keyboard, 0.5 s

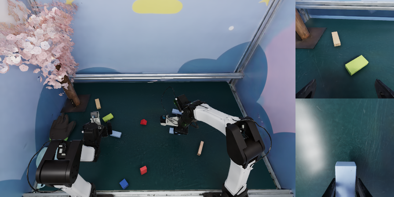R 158 821 443, -24 97 6, 18 -2 98, 27. L -265 811 485, -10 41 91, 99 2 10, 96. Camera 876, 0 77 63, 100 0 0

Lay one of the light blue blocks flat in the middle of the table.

R> d5 f15 w23 q10 x27
